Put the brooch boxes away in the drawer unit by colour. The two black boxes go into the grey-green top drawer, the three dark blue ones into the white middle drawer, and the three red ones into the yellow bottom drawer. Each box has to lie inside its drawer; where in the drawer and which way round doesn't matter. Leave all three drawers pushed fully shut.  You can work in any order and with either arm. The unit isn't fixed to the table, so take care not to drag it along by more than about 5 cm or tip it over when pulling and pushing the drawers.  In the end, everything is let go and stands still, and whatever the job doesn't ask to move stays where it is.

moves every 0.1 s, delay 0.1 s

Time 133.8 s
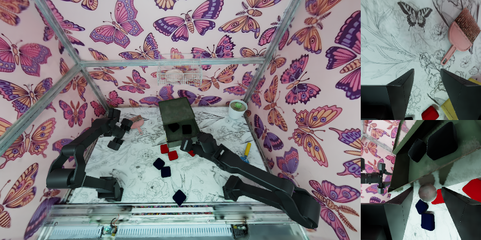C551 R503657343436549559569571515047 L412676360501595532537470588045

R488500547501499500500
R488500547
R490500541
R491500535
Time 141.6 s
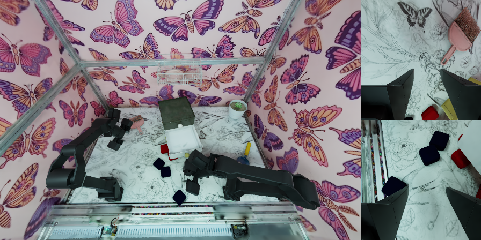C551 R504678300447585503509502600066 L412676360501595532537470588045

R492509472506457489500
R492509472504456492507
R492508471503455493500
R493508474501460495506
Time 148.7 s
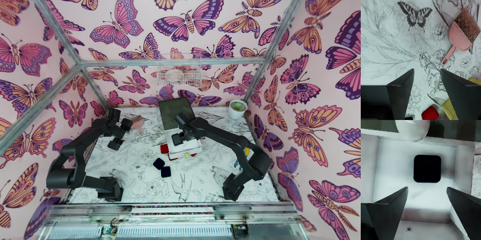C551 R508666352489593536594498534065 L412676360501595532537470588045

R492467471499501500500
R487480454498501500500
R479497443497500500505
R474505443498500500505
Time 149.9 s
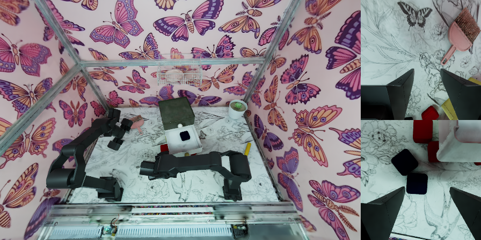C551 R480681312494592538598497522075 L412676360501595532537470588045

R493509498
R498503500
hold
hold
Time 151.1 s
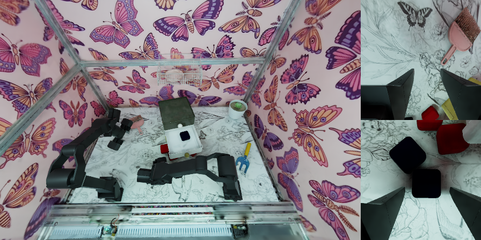C551 R477695310496591540598497517075 L412676360501595532537470588045

R500515501
R500506501500501501460
R500503500500501500460
R500501500500500500460
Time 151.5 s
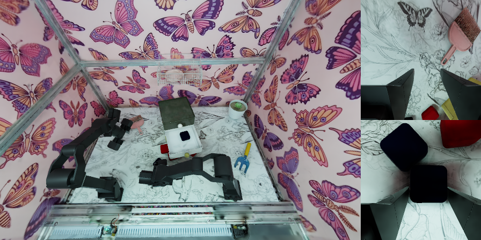C551 R477698310496591540599497517054 L412676360501595532537470588045

R500500500500500500460
R500500500500500500460
R500501500500500500460
hold
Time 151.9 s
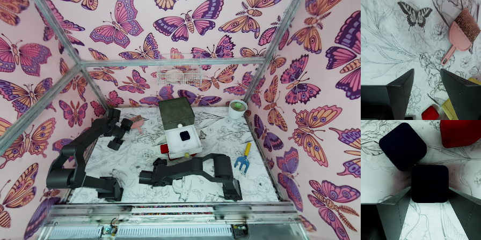C551 R477698310496591540599497517054 L412676360501595532537470588045

R500487500
R500474500
R496454498499496500490
R494443496498492500490
R490436495497483500490
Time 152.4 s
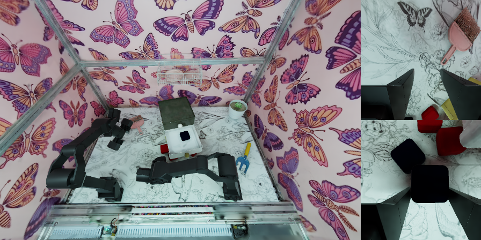C551 R476686310496592539598496519054 L412676360501595532537470588045

R490436496497477499490
R498445511498477499490
R507454524498480500490
R519471542499486501490
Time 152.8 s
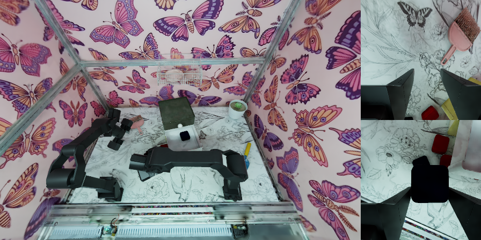C551 R474661314486594532587497549054 L412676360501595532537470588045

R525483550500490502490
R530496555502495502490
R530502554503498501490
R526505545502500501490
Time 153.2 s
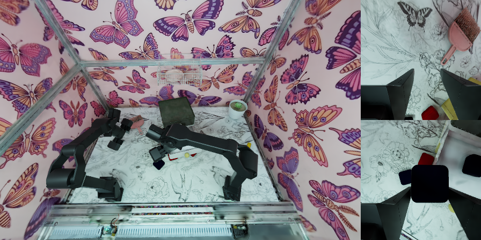C551 R483657332481593530582499557054 L412676360501595532537470588045

R523506538502502501490
R516505526
R511504519
R505502508
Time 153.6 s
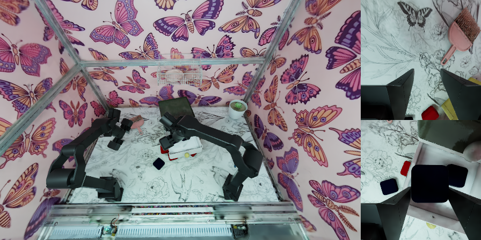C551 R491660346481593532584498555054 L412676360501595532537470588045

R501500503
hold
hold
hold
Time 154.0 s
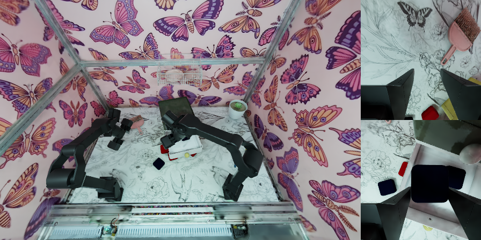C551 R492660347480593532583499555054 L412676360501595532537470588045

hold
R499512499
R499525499
R499534499
R499536500501500500490
R500530500
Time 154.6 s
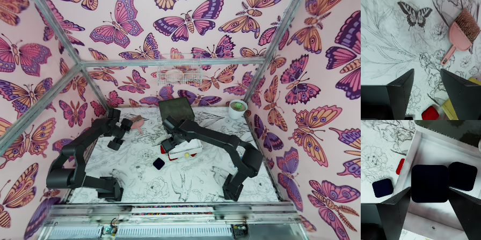C551 R492672347480593532583499555054 L412676360501595532537470588045

R500521500
R501510500500500500514
R502503501500500500511
R501500501500500500511
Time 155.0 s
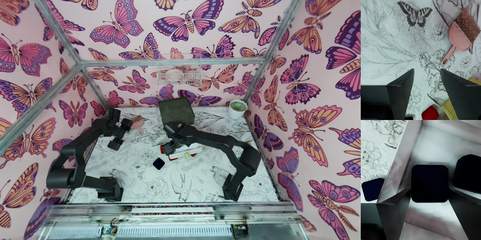C551 R492677347480592533583498555066 L412676360501595532537470588045

R501500500
hold
hold
hold
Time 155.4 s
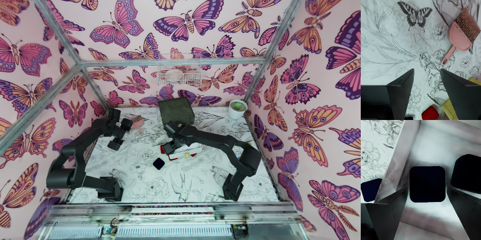C551 R492677347480592533584498555065 L412676360501595532537470588045

hold
R500489500
R500477500
R500462499
R500454497
R502463484497505501500
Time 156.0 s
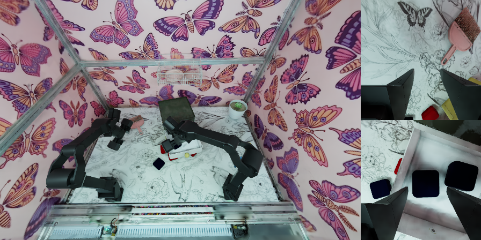C551 R492664347480592533583498555065 L412676360501595532537470588045

R504476470495509501500
R504491454492516500500
R502498443490521500500
R491509446491530499506
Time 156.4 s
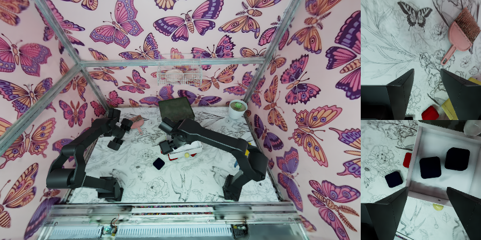C551 R493658333485595528591502542065 L412676360501595532537470588045

R480518454492536497506
R468526474497540497507
R461532489500541498500
R457534504503538498500
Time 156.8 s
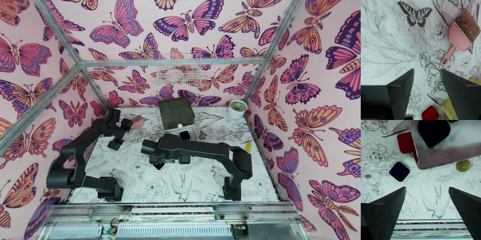C551 R484666318502597526600500492073 L412676360501595532537470588045

R456534512503536498500
R462529515504529499500
R469524515504524499500
R478517512503516500500
